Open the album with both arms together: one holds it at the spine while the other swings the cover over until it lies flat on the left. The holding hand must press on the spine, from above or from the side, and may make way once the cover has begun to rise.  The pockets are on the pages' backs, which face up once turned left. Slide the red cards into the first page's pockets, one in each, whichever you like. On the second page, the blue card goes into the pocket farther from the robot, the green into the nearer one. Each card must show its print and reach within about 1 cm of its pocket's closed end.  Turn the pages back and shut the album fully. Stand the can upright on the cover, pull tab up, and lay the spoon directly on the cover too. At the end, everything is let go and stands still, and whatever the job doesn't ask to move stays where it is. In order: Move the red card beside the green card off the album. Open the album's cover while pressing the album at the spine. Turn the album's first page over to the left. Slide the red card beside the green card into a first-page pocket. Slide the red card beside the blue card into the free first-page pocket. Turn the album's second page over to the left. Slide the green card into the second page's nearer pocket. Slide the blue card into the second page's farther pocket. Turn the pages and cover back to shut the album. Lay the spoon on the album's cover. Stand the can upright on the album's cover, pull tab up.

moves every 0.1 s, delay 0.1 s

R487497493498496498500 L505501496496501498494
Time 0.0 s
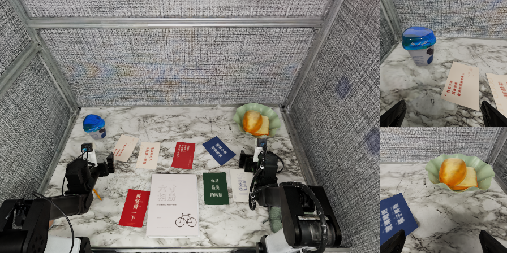C551 R569697377503538592600500497093 L409694370494534594600498507093

R474493486496492495500 L510503493491502495494
R450489473493485491490 L519502486484504491484
R434489462491480487490 L526498483479505487486
R427498454487478483487 L531500479474506485480
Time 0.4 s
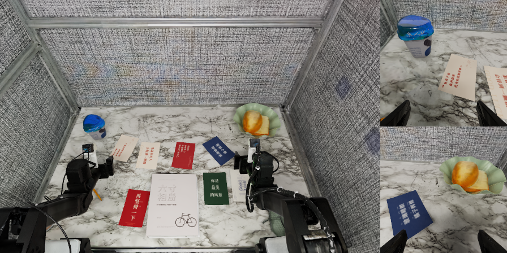C551 R558693373494539592600496509086 L411695368497543590600494506078

R430509450483479481492 L532508474469506484487
R434514451481481478489 L533516468465506483481
R435509454483482478493 L533517464463506483487
R436505455486482478489 L534512463464506483480
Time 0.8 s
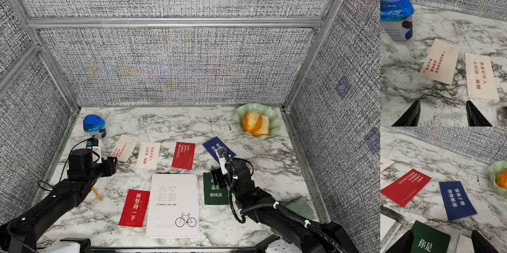C551 R529692357474552581590483540071 L421694363511563577598480502053

R438505456487482478492 L535509464465506483487
R439509456487482478489 L535512463465506483480
R438509457487483479493 L535514462465506483487
R437508457488482480489 L535515462465506482480
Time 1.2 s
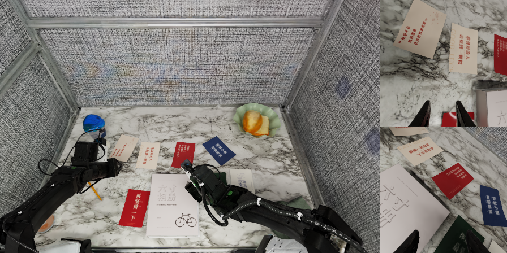C551 R504692342465567565571473565057 L431697356527581553594466504028

R435508457488482480493 L535515464466507482487
R435509457488481480489 L532516468470506483488
R435511456488480480493 L530516471474505485495
R436516455487478480489 L524513477481504488492
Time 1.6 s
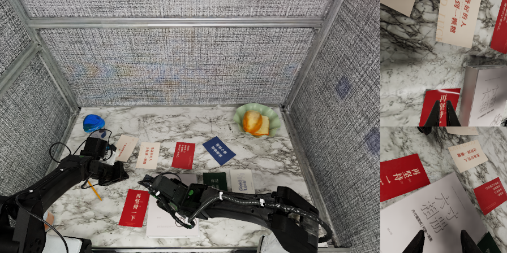C551 R478693328465580549548471583044 L440703347542588524588454512006

R436520452487477480493 L519510483486503490500
R446523457488478481492 L512503491492502493500
R456525461489480482495 L508499494495501496500
R475523470491485485495 L506497496497501497500
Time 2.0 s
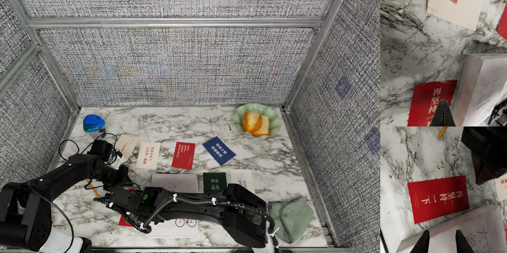C551 R453698315467589532523475594032 L444708343549586512585449516000

R484520477493489487500 L505497496497500498500
R497514485495493490500 L504497496497500498500
R502508490497496493500 L504497496497500498500
R506505494498497495500 L503497497
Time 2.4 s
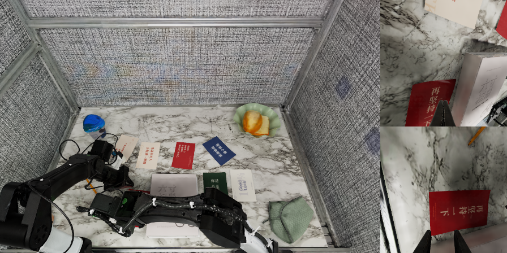C551 R446703310473593524511479597029 L445708342550586511584449517000

R505503495498498496500 L502497499
R503503496499499497500 L501498500
R503502496499499497500
R502502497
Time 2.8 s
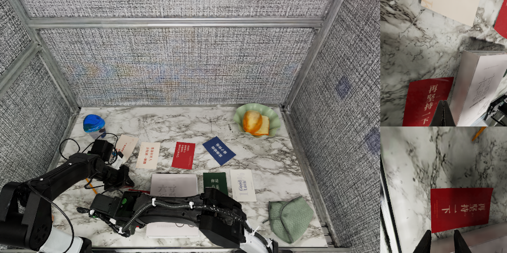C551 R447703309475594523510479597029 L445707342552585509583448517000

R501502498
R500503499
R500503499
hold
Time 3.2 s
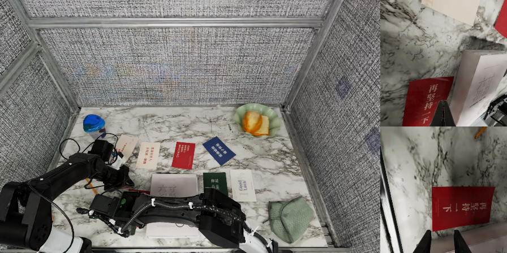C551 R448703309476595522509479597029 L445707342552585509583448518000

hold
hold
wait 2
R498510500 L505510501
R496520500 L509518502
